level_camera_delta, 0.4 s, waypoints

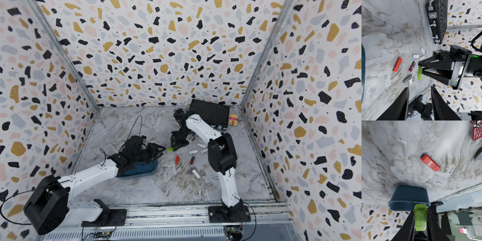R -29 762 416, -42 87 -27, 52 -2 -85, 17. L -89 727 378, 73 51 45, 43 -86 27, 39. Camera 880, 1 78 63, 100 -1 0

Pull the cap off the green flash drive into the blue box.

R500501500500500500483 L503501503500500500499
